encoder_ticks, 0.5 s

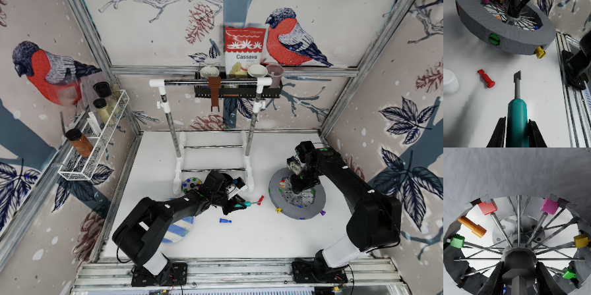R joints 9 95 79 -73 1 -11, 296 -261 131, 1 0 -100, 33 -94 0, 32. L joints -37 93 44 7 45 10, 234 -19 112, -1 -87 -48, -92 -18 35, 21. Camera -93 87 894, 63 -2 -77, -1 -100 1
2152,3130,2943,1221,2056,1928,32,1625,3101,2544,2126,2563,2162,21

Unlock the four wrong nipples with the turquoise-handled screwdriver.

2150,3132,2945,1221,2052,1735,0,1536,3056,2467,2283,2319,2320,0
